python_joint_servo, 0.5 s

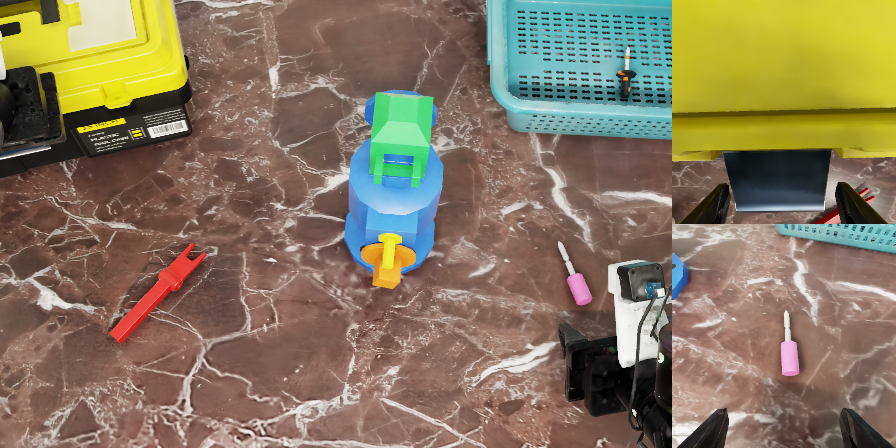R joints 9 45 7 -2 -1 -1, 246 -261 55, 75 14 -65, 18 -98 0, 75. L joints 1 106 94 -60 -4 -11, 421 324 158, 31 8 -95, 22 -98 -1, 73. Camera 7 -2 857, 41 1 -91, 0 -100 -1
right.servo_j([0.163, 0.782, 0.126, -0.031, -0.012, -0.010])
right.gripper.move(0.075)
left.servo_j([0.009, 1.845, 1.646, -1.047, -0.076, -0.198])
left.gripper.move(0.073)

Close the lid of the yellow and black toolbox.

right.gripper.move(0.076)
left.servo_j([0.015, 1.850, 1.645, -1.094, -0.065, -0.216])
left.gripper.move(0.074)
